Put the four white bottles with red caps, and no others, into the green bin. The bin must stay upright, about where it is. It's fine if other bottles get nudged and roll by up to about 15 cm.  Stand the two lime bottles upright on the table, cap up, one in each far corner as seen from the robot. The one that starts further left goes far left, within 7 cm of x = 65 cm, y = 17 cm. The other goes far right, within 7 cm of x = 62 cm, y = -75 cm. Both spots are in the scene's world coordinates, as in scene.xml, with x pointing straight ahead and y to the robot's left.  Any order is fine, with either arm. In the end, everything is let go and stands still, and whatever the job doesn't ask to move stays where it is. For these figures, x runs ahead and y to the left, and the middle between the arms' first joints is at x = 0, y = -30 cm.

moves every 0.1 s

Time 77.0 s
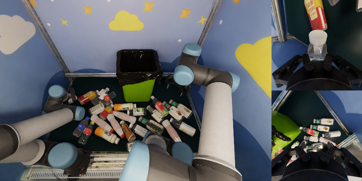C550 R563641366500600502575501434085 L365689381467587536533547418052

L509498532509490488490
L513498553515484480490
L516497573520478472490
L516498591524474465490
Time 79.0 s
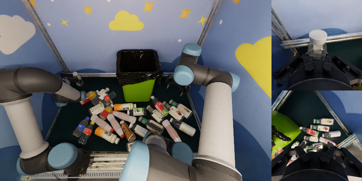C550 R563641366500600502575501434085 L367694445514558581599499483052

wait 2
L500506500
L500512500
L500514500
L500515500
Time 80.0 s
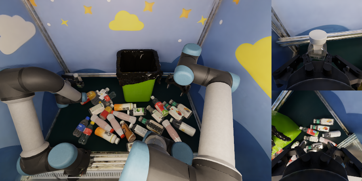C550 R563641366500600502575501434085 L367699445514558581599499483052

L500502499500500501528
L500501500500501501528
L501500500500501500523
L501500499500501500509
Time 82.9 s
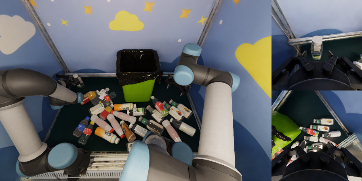C550 R563641366500600502575501434085 L365689435515558580598499483080

hold
hold
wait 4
R500502499500502500500
R500505498499505499500
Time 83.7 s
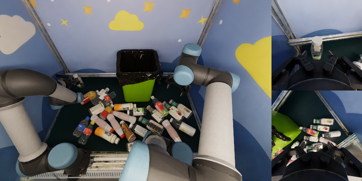C550 R563641366500600502574501433085 L365688435515558580598499483080

R500509497498509499500
R500513495498513498500
R499517493497517498500
R499521492496520497500
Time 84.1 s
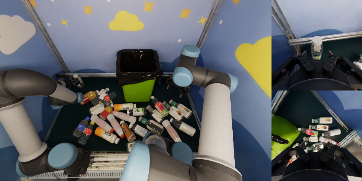C550 R563643365501600500568499426085 L365688435515558580598499483080

R499524490496523497500
R499527489496526496500
R499530487496529495500
R499533485495532494500
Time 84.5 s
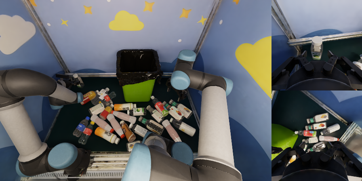C550 R563649362504600496551495414085 L365688435515558580598499483080

R499535484495534493500
R499536482495536492500
R499537481496538491500
R499538479497539490500
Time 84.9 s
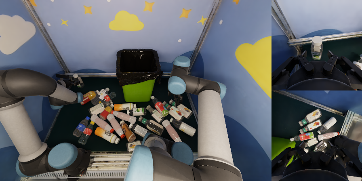C550 R563658358508599490523489403085 L365688435515558580598499483080

R499539478497540489500
R499539477498540488500
R499539476498540487500
R499538475499540486500
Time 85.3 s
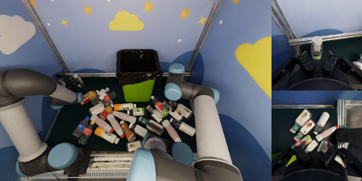C550 R563667353513598485488486402085 L365688435515558580598499483080

R499537475500540485500
R499536474500540485500
R500535474501539484500
R500534474502537484500
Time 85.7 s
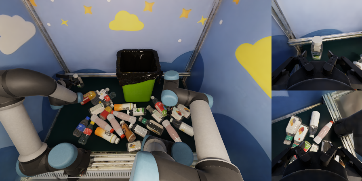C550 R563675347519596479455490411085 L365688435515558580598499483080

R500532474503536484500
R500530475503534484500
R500528476504532485500
R501526477504530485500
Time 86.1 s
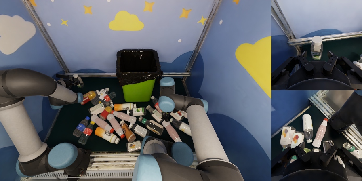C550 R563683341525594475431499428085 L365688435515558580598499483080

R501524478504528486500
R501521479504525487500
R501519481504522488500
R501516483503519490500
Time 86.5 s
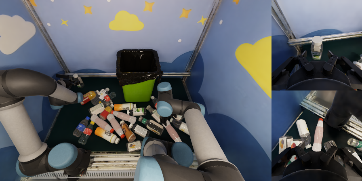C550 R563688336529591472417510444085 L365688435515558580598499483080

R501514486503516491500
R500511489502512493500
R500508492502509495500
R500505495501505497500
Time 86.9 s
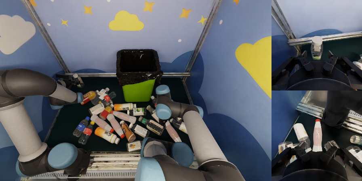C550 R563690334532590471412516454085 L365688435515558580598499483080

R500503497501503498500
R500502498
hold
hold
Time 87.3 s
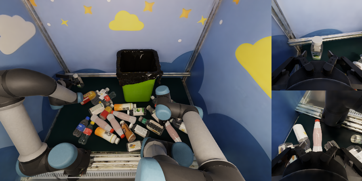C550 R563691333532590471412517456085 L365688435515558580598499483080

hold
hold
hold
hold
R500505498500500500482
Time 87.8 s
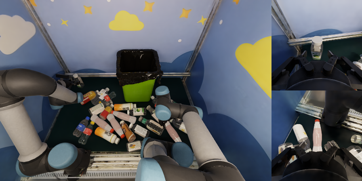C550 R563691333533590471412518456085 L365688435515558580598499483080

R500510495500500500482
R500511494500500500482
R503515493
R505517492499500500492
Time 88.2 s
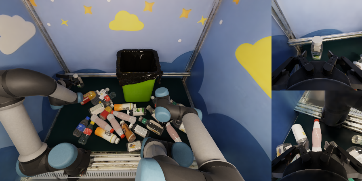C550 R563694332533590471412518456067 L365688435515558580598499483080

R507519492
R508521492
R509522492
R509522491
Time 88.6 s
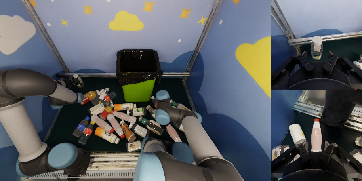C550 R565698330533590471412518456067 L365688435515558580598499483080

R509522491
R509522491
R509522491
R509522491
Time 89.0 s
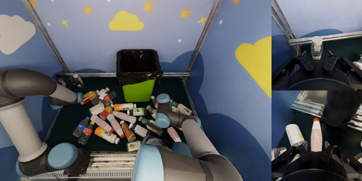C550 R567704328533590471412518456067 L365688435515558580598499483080

R507517493
R506515494
R506514494
R506513495
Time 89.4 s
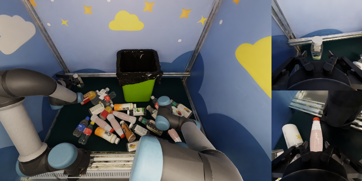C550 R568707326533590471412518456067 L365688435515558580598499483080

R505512495
R504510496500500501460
R503509496500500501460
R500500500500500500460
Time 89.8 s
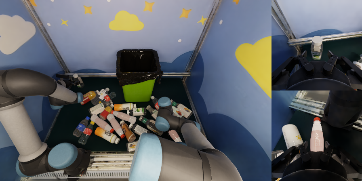C550 R569708326534590471412519456062 L365688435515558580598499483080

R500500500
R498497502500500500460
R498497502500500500460
R498497502500500500460
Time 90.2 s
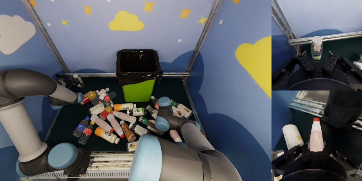C550 R569708326534590471412519456048 L365688435515558580598499483080

R499498502500500500460
R500498502
R500498502
R500498502
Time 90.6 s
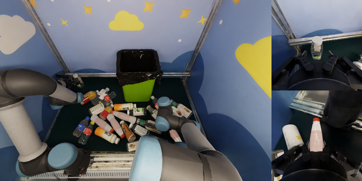C550 R569707326534589471412519456048 L365688435515558580598499483080

R500498502
R500499502
hold
hold
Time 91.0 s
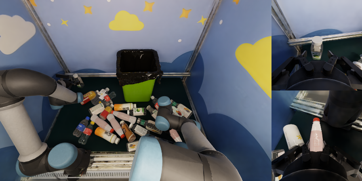C550 R569707326534590471412519456048 L365688435515558580598499483080

hold
hold
hold
R500501499500500500514
R500500499500500500513
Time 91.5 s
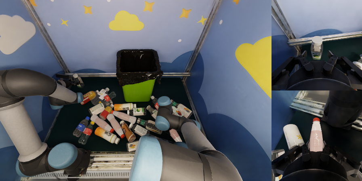C550 R569707326534590471412519456048 L365688435515558580598499483080

R500500499500500500513
R500500499500500500513
R500501499500500500513
hold
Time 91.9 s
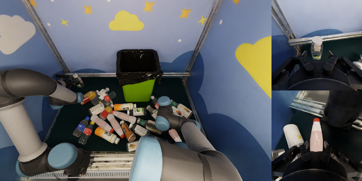C550 R569707326534590471412519456061 L365688435515558580598499483080

hold
hold
hold
hold
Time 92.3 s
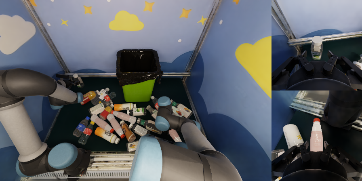C550 R569707326534590471412519456061 L365688435515558580598499483080

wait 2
R502502498499501502500
R505504495498502504500
R505506495498502504500
R505507495499502503500
R504507496499501502460
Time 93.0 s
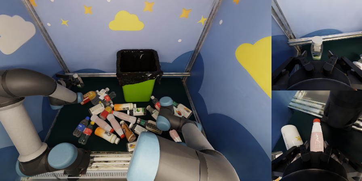C550 R570708325531590470411516457061 L365688435515558580598499483080

R502506497500500501460
R502505498500500500460
R501505498
R501502499500500500460
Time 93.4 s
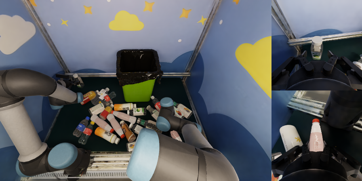C550 R571709325531590470411516457049 L365688435515558580598499483080

R500501499500500500460
R499495498499500500460
R499493498499500500460
R499487498
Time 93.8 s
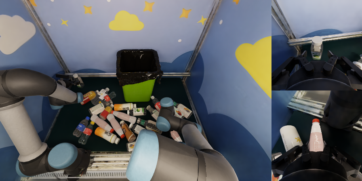C550 R571709324531590469411516457049 L365688435515558580598499483080

R500482499
R500478501
R500475501
R501474502
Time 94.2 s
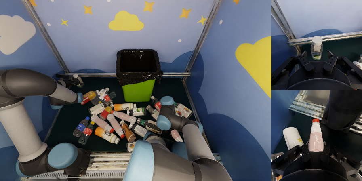C550 R571705324531590469411515457049 L365688435515558580598499483080

R501473502
R501473502
R501473502
R501479502
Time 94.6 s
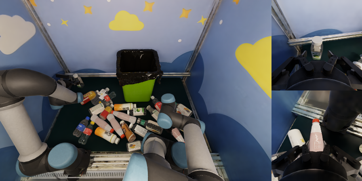C550 R571699324531590469411515457049 L365688435515558580598499483080

R500485502
R500490502
R500494502
R501496502
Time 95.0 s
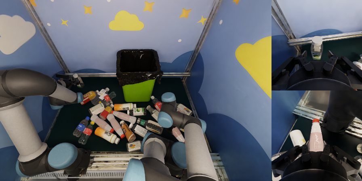C550 R571697324530590469411515457049 L365688435515558580598499483080

R501497502
R501497502
R500498501
hold
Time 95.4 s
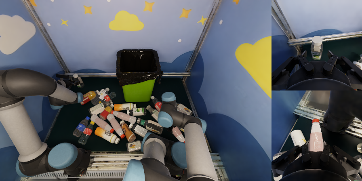C550 R571696324531590469411516457049 L365688435515558580598499483080

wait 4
R500497502500499501490
R501487510499495502490
R501471520497489504490
R500452532495483506490
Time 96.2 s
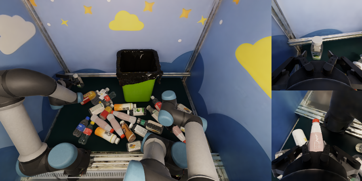C550 R571693326531590470413514453049 L365688435515558580598499483080

R497432543493476508490
R493413551491469510490
R487397555489464512490
R481384555487460513490
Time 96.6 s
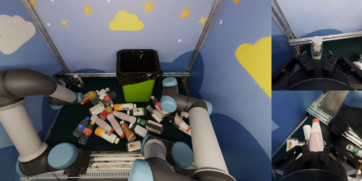C550 R570674338531590471425504434049 L365688435515558580598499483080

R483407541490468510490
R479402537489467510490
R475398531489466510490
R471390528488463511490
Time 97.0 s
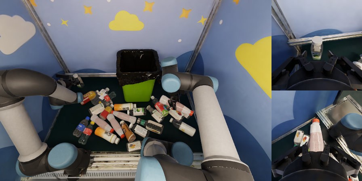C550 R565649348532590471447492416049 L365688435515558580598499483080

R468387522488462512490
R467392515488463511490
R469403509489466510490
R473420504491472508490
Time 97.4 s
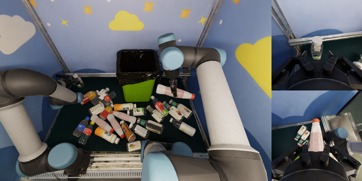C550 R558623352532591472476480405049 L365688435515558580598499483080

R480441501493479506490
R487462500495486504490
R492479499497492502490
R496490500498496501490
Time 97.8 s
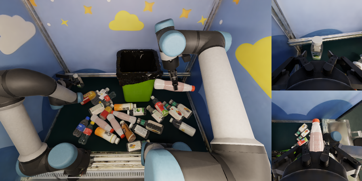C550 R554612352533591473490475404049 L365688435515558580598499483080

R498496500
R499498501
hold
hold
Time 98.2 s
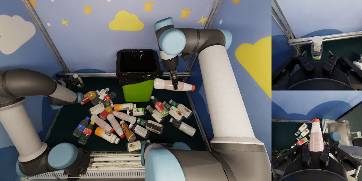C550 R554611352533590473491474404049 L365688435515558580598499483080

hold
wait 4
R493499513501498503490
R474496547505491510490
R444492592509482519490
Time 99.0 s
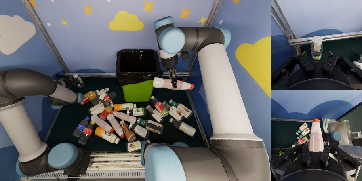C550 R551611356531592474494475403049 L365688435515558580598499483080

R448492587509483518490
R421490619513475524490
R437492592510480519490
R415492612513474523490
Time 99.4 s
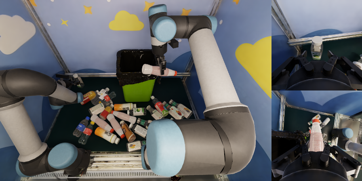C550 R536608380517598487515484402049 L365688435515558580598499483080

R433494585510480518490
R421495593512476519490
R429496580510479517490
R445497560508484512490
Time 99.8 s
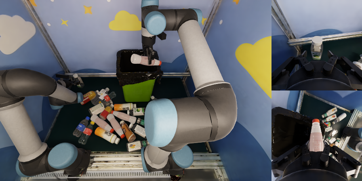C550 R519607402503600498534497406049 L365688435515558580598499483080

R463498539505489508490
R479499521503494504490
R490500510502497502490
R495500505
